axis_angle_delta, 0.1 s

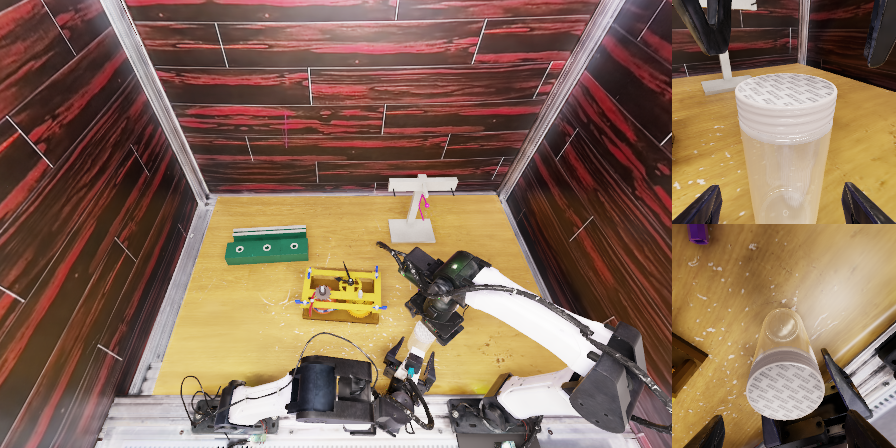R 162 -150 150, -1 0 -100, -79 -61 1, 75. L 137 -136 61, 87 -49 -4, -49 -87 0, 72. Camera -124 62 885, 63 0 -77, 0 -100 -1

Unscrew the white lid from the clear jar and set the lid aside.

right position: 0.2 -0.4 -1.3; rotation: 0.58 -0.63 -0.51 0.9; gripper: 7.4
left position: 1.0 -0.9 -0.6; rotation: -0.13 -0.02 -0.99 0.7; gripper: 6.8
